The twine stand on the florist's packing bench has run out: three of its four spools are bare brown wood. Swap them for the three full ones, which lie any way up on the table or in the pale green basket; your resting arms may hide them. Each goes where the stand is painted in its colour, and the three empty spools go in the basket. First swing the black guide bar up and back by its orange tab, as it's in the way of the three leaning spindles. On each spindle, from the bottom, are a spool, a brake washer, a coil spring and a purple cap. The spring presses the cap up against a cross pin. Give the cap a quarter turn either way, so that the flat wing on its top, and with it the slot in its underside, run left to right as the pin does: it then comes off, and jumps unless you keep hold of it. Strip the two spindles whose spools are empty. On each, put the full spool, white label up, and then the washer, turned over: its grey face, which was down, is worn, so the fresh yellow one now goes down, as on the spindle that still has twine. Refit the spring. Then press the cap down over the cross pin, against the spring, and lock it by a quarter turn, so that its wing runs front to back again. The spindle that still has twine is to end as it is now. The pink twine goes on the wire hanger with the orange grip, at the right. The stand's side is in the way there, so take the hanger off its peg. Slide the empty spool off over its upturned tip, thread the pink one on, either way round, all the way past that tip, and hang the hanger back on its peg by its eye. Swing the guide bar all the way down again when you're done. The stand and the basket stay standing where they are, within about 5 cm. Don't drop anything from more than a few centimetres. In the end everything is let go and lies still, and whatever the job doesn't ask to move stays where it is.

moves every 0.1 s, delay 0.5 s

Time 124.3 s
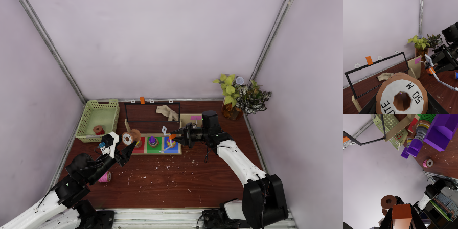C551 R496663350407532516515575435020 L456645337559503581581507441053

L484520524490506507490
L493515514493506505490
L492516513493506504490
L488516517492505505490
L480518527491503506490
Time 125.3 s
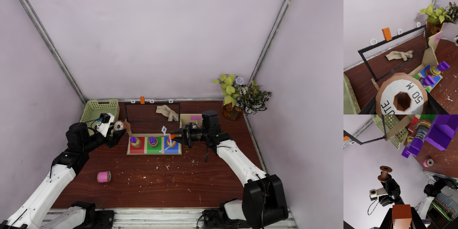C551 R496663350406532515515575435020 L439659360557533576579503439053

L487521516491502504490
L485520517490502505490
L478521527489501506490
L476524529488501506490
L477528526487501506490
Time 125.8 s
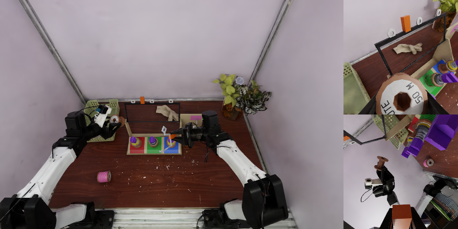C551 R496663350406532515515575435020 L430663371553543573580504440053

L478528524487502506490
L478528524487501506490
L477528524487501506490
L476530524486500506490
L475532524485499506490
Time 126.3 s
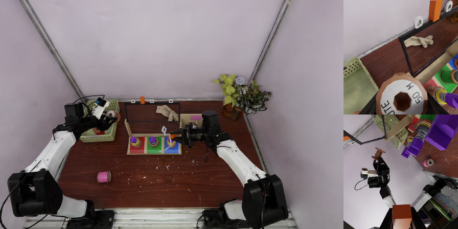C551 R496663350406532515515575435019 L422667382549551570581504441053

L474535523485499507490
L474536522484499507490
L474539520484499507490
L475541519484498506490
L476543516483498506490
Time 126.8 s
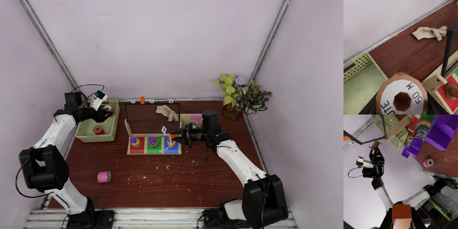C551 R496663350406532515515575435019 L411673397544562564580504440053

L478548514484498505490
L479551512484499505490
L483551506485499504490
L488554501487499503490
L494556495489499502490
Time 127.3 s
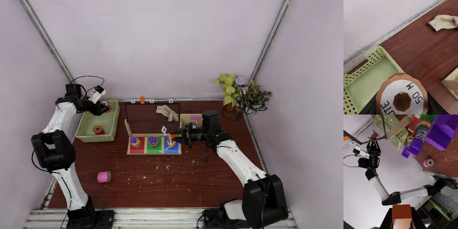C551 R496663350406532515515575435019 L400680411537572559581506442053

L498546493491500501490
L499546494492500500490
L499544496494500500490
L500545495494499500490
L500544495494499500490
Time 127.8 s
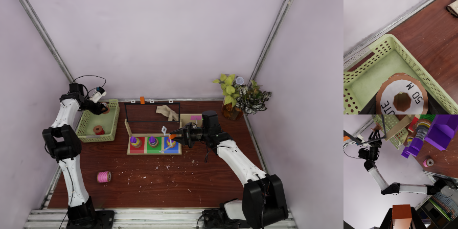C551 R496663350406532515515575435019 L393693419532579552582505442053

L499536496495499500490
L499532496495499500490
L500531495495500500490
L501533494494500500490
L501535493493499499490
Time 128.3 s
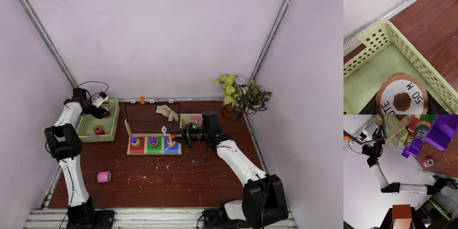C551 R496663350406532515515575435019 L393702418532580550581504442053

L501536492493499499490
L501535491493499499490
L501532491493499499490
L501528492493499499490
L501526492493499499490
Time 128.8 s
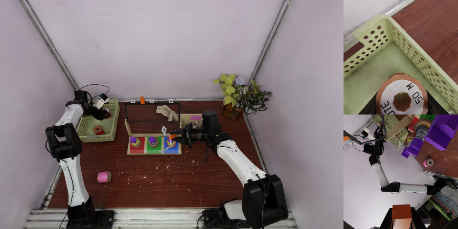C551 R496663350406532515515575435019 L392706419531580552581505442053

L501526491493499499490
L501525491493499499490
L501525491493499499490
L501523491493499499490
L501515493495500500490
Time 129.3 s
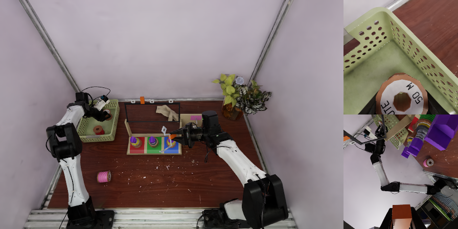C551 R496663350406532515515575435019 L392709419531580552581505442053

L501506496
L501500498
L501498499
L501498499
L501498500
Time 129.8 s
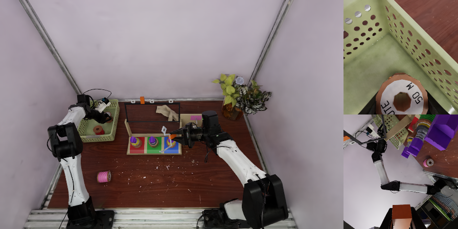C551 R496663350406532515515575435019 L392714418532582548582502442053

L501497501
L500497501
L500497501
L500497502
L500497502
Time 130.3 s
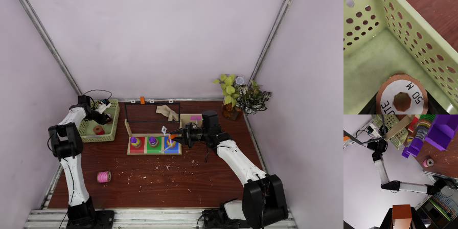C551 R496663350406532515515575435019 L392716417532583546582501442053

L500497502
L500499502
L500502502
L500502502
L500502502
L500502502501500500521
L500502502501500500521
L500502501501500500518
L500503500
L500503499
L501503498
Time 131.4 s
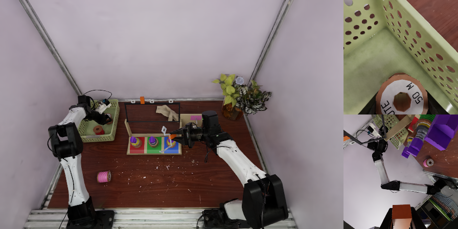C551 R496663350406532515515575435019 L392716416532583546582501442054

L499492494
L496480492
L495467486
L493453481500502500500
L495448471501505501513
